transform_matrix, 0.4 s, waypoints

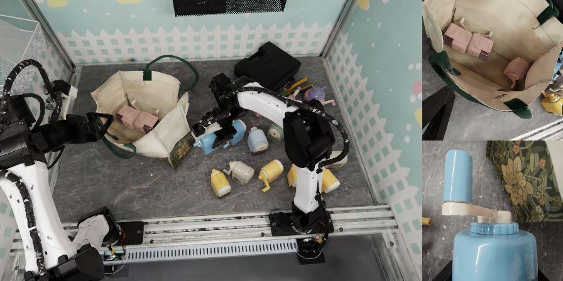R 285 -25 88, -19 46 -87, 87 49 7, 57. L 235 277 306, 70 -45 -55, -26 -88 39, 94. Camera -158 1 873, 49 -3 -87, -6 -100 0
right matrix: -0.461 0.867 -0.192 0.285 0.739 0.494 0.458 -0.025 0.491 0.069 -0.868 0.088; gripper: 0.057
left matrix: 0.664 -0.262 0.701 0.235 0.127 -0.884 -0.450 0.277 0.737 0.387 -0.554 0.306; gripper: 0.094

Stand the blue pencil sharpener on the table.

right matrix: -0.428 0.866 -0.258 0.272 0.754 0.500 0.426 -0.028 0.498 -0.012 -0.867 0.077; gripper: 0.017
left gripper: 0.095
